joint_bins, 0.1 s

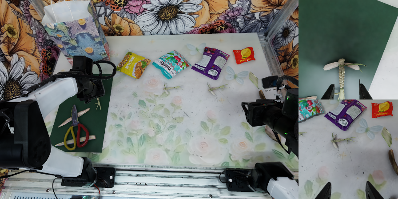R joints 4 37 33 -38 -3 -3, 234 -279 160, 73 11 -67, 14 -99 0, 46. L joints 1 93 54 -32 -5 -17, 340 319 50, 32 9 -94, 31 -95 2, 34. Camera -20 30 702, 45 7 -89, 3 -100 -6

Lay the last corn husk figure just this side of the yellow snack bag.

128 128 128 128 128 128 125 128 128 128 129 128 128 93
